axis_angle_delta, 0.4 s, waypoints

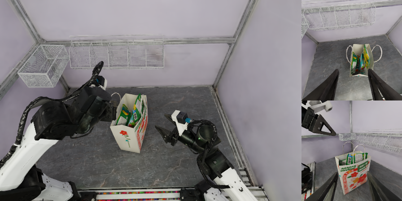R 223 -114 338, 62 79 0, 79 -62 0, 65. L 260 101 418, 81 -12 -58, -16 -99 -2, 66. Camera -112 -59 881, 64 -1 -77, -2 -100 0

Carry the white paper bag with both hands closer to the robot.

right position: 0.1 0.1 -0.3; rotation: -0.61 0.80 -0.01 1.0; gripper: 6.6
left position: 0.1 0.1 0.2; rotation: 0.12 0.80 0.59 0.6; gripper: 6.6
